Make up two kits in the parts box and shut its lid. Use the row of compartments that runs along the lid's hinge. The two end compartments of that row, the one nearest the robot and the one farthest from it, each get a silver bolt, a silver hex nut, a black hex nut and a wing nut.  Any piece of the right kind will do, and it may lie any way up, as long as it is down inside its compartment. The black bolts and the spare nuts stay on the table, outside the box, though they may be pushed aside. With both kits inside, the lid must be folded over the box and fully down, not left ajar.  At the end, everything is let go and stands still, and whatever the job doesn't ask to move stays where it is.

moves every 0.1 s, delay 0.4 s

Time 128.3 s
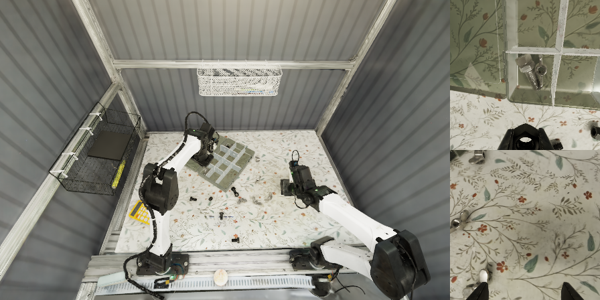C550 R577695359498577564600500503058 L474692384495598519581515443020

hold
L499511502
L498522503
L498535504
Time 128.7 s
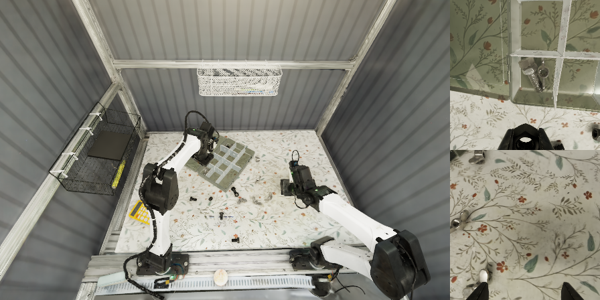C550 R577695359498577564600500503058 L474691385495598521581516443020

L497546501
L499548502
L500545503
L500537504
L500531504
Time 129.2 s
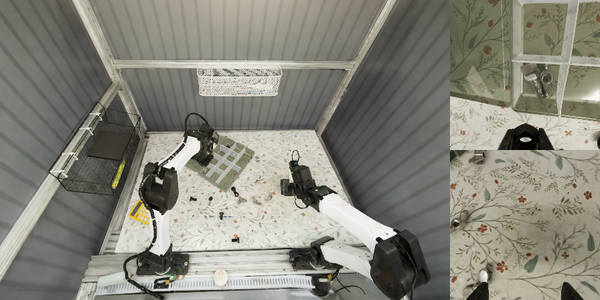C550 R577695359498577564600500503058 L474698387495598521581516444020

L500521502
L500514499
L500509496
L499508494
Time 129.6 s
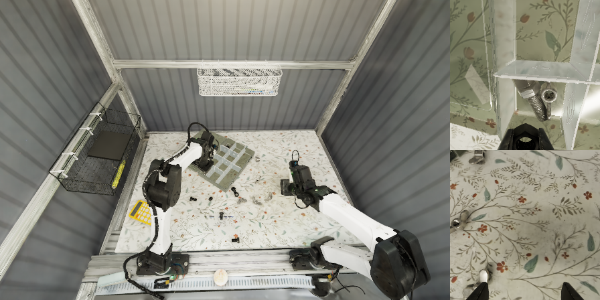C550 R577695359498577564600500503058 L473709388495598521581516444020

L498508493
L498508492
L498507493497500500514
L499504496498500500509
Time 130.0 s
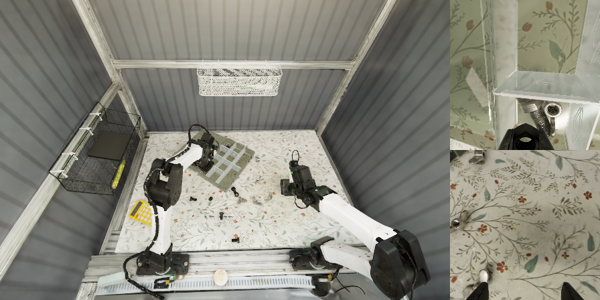C550 R577695359498577564600500503059 L474711390496597523581517444020

L500501498499500500508
L501501498
L501501498
L501501498
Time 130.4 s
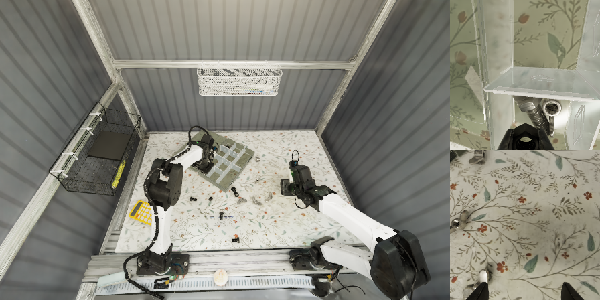C550 R577695359498577564600500503059 L473713388495598521581516444030

L501490497
L501479496
L502463494
L503446496
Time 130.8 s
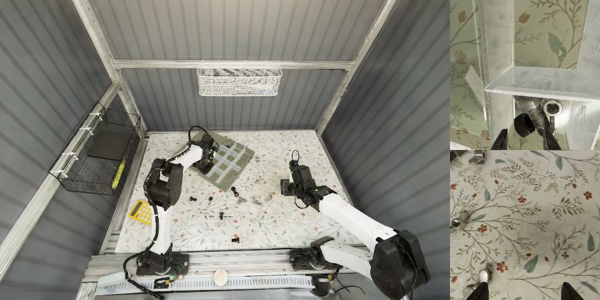C550 R577695359498577564600500503059 L473713388495598521581516444029

L499440503504501497500
L493439507506501495500
L484455516507501492500
L476470525508501490500
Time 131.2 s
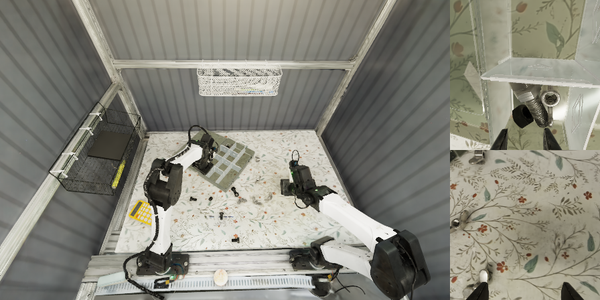C550 R577695359498577564600500503059 L473709387494598518581515443029

L474481531509502489500
L477485537511504488500
L482488543513505488500
L484491546514506487500
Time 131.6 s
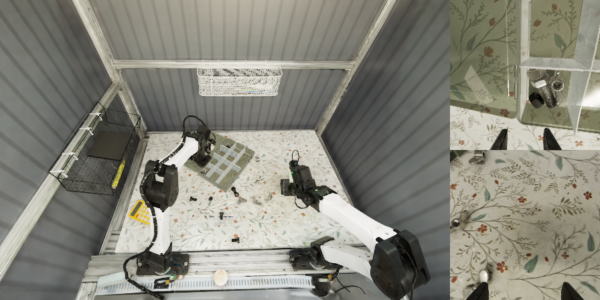C550 R577695359498577564600500503059 L468699390498598521582514445029

L484496547513506487500
L483496547513506487500
L483494548514506487500
L484492548515506487500
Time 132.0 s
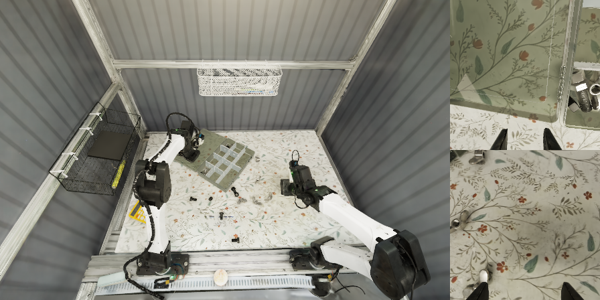C550 R577695359498577564600500503059 L457699400507596527584509446029

L484491547515506487500
L483490547515506487500
L483491547514506487500
L484492545514506488500
